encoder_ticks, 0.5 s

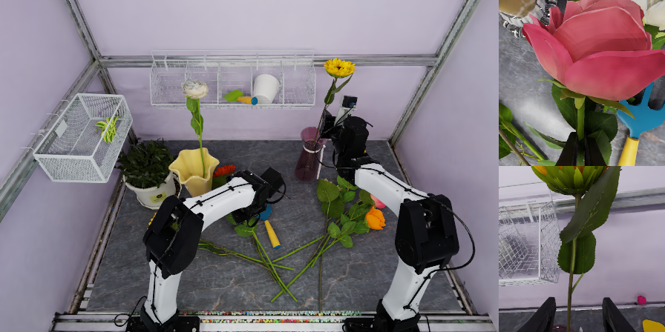R joints 14 107 81 24 12 6, 574 -203 303, 100 3 -4, 2 -99 -11, 47. L joints -42 112 88 -61 -22 -71, 329 90 84, 30 21 -93, 50 -86 -4, 4. Camera -139 64 889, 64 0 -77, 0 -100 0
2204,3262,2968,2317,2181,2121,47,1566,3324,3049,1357,1801,1241,4

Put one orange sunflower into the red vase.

2221,3101,2819,2341,2183,2122,48,1477,3247,3129,1280,1634,1248,0
